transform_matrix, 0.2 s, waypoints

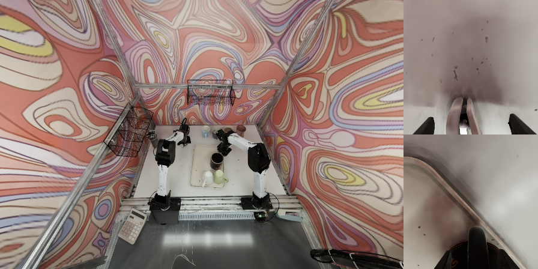R 357 -116 67, 0 0 -100, -69 -72 -1, 46. L 500 226 29, 34 8 -94, 21 -98 -1, 76. Camera -121 71 903, 63 -1 -77, -1 -100 1
right matrix: 0.723 -0.690 0.004 0.357 -0.690 -0.723 0.003 -0.116 0.001 -0.005 -1.000 0.067; gripper: 0.046
left matrix: 0.918 0.205 0.338 0.500 0.187 -0.979 0.085 0.226 0.349 -0.014 -0.937 0.029; gripper: 0.076

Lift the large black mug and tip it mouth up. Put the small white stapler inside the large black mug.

right matrix: 0.723 -0.690 0.004 0.357 -0.690 -0.723 0.004 -0.115 0.000 -0.005 -1.000 0.067
left matrix: 0.921 0.207 0.330 0.498 0.198 -0.978 0.060 0.227 0.336 0.010 -0.942 0.022
